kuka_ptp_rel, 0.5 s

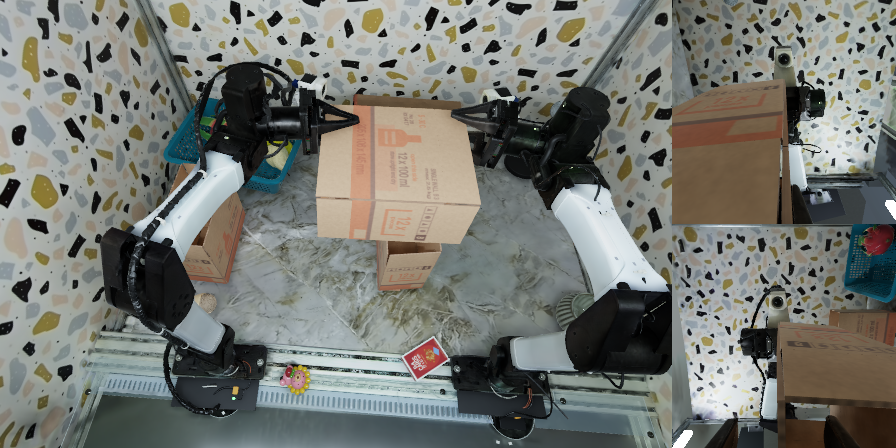R joints 1 82 72 8 -76 89, 341 -140 400, 24 97 -1, -1 -1 -100, 51. L joints -17 90 80 7 68 -88, 341 43 402, 10 -100 -1, -1 -1 100, 3. Camera -146 49 859, 52 2 -86, 5 -100 1

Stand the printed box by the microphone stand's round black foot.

R: PTP_REL {A1 2.64, A2 0.28, A3 -0.26, A4 1.92, A5 2.57, A6 1.22}
R: GRIP(40.2)
L: GRIP(0.0)
